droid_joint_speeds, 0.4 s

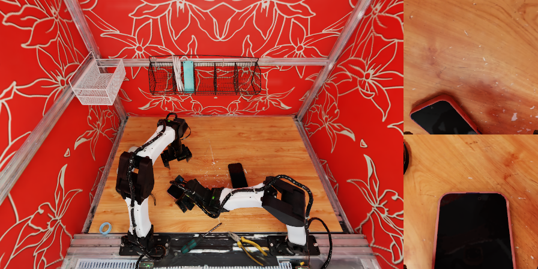R joints 70 113 64 6 11 11, 205 158 43, 44 60 -67, 81 -58 0, 93. L joints -18 111 94 -77 3 -42, 329 185 104, -7 -3 -100, 41 -91 0, 88. Camera -135 69 879, 64 0 -77, 0 -100 0

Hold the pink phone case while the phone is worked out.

[0.00, 0.07, -0.05, 0.12, 0.00, 0.00, 0.00, 0.00, -0.01, -0.01, 0.00, 0.00, 0.01, 0.06]
